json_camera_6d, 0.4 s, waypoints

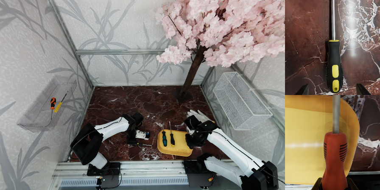R 314 320 761, 0 64 76, 100 2 -2, 29. L -52 321 820, 16 74 66, -9 67 -73, 60. Camera 886, 0 -64 -77
{"right": {"position": [0.314, 0.320, 0.761], "rotation": [0.028, -0.765, 0.644, 1.000, 0.019, -0.021], "gripper": 0.029}, "left": {"position": [-0.052, 0.321, 0.820], "rotation": [0.983, -0.061, -0.175, -0.089, 0.672, -0.735], "gripper": 0.060}}

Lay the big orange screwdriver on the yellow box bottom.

{"right": {"position": [0.314, 0.329, 0.767], "rotation": [0.023, -0.756, 0.654, 1.000, 0.011, -0.022], "gripper": 0.019}, "left": {"position": [-0.047, 0.343, 0.837], "rotation": [0.983, -0.060, -0.175, -0.090, 0.671, -0.736], "gripper": 0.060}}
